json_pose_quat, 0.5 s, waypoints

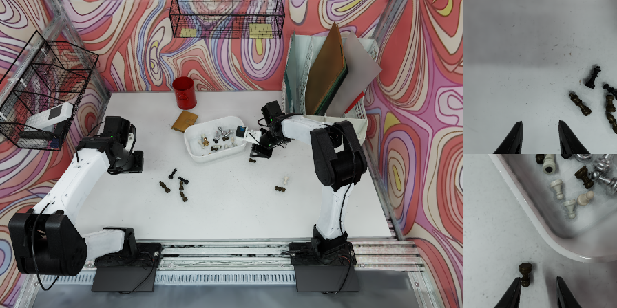R 368 -105 51, 16 44 -88, 97 -26 5, 33. L 254 301 137, 35 6 -94, 5 -100 -4, 38. Camera -196 -28 879, 56 1 -83, 0 -100 -1
{"right": {"position": [0.368, -0.105, 0.051], "rotation": [0.129, -0.765, -0.596, -0.206], "gripper": 0.033}, "left": {"position": [0.254, 0.301, 0.137], "rotation": [0.027, -0.983, -0.021, -0.178], "gripper": 0.038}}

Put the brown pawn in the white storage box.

{"right": {"position": [0.360, -0.104, 0.048], "rotation": [0.146, -0.763, -0.599, -0.194]}, "left": {"position": [0.234, 0.311, 0.136], "rotation": [0.003, -0.985, 0.007, -0.170], "gripper": 0.039}}
